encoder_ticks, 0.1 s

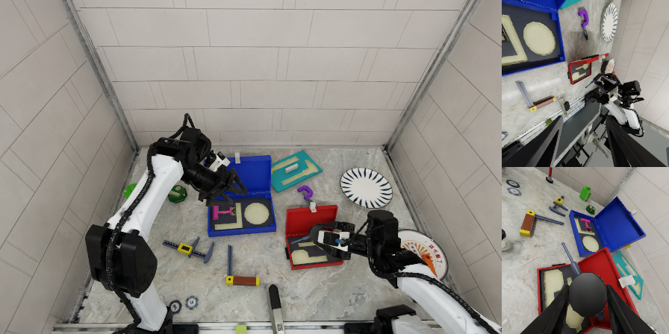R joints 10 55 23 -5 -43 -62, 246 -149 143, 46 77 -45, 83 -21 51, 50. L joints -13 98 99 -78 47 -21, 303 99 265, -4 -75 -66, 4 -66 75, 60. Camera -122 66 886, 65 -1 -76, -1 -100 1
2158,2676,2313,1991,1563,1341,50,1902,3169,3173,1162,2587,1811,60

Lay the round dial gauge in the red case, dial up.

2184,2609,2289,2066,1543,1326,43,1856,3195,3192,1123,2688,1751,61
